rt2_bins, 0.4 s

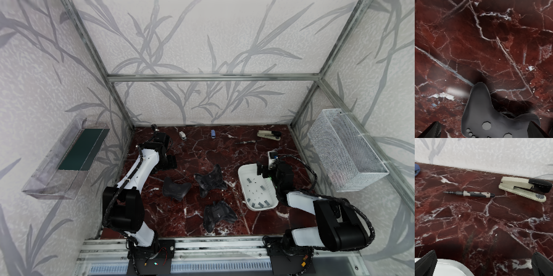R 381 -270 110, 92 7 -38, 11 -99 8, 93. L 336 270 130, 17 6 -98, 27 -96 -1, 83. Camera -82 64 912, 62 -2 -79, -2 -100 0

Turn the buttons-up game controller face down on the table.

0 128 128 128 128 128 128 0 129 126 114 124 135 128 31
